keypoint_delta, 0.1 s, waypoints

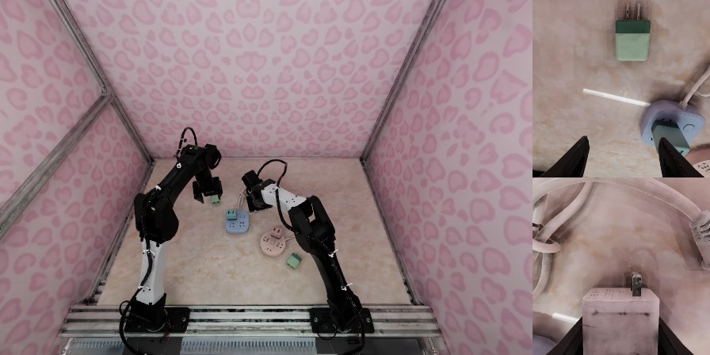R -43 872 557, -9 93 35, 96 0 26, 53. L -235 774 528, 1 100 -6, 96 1 26, 64. Camera 891, -1 77 64, 100 1 0

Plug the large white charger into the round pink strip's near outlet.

R501450500538500511458500489 L500501500505499503496499501
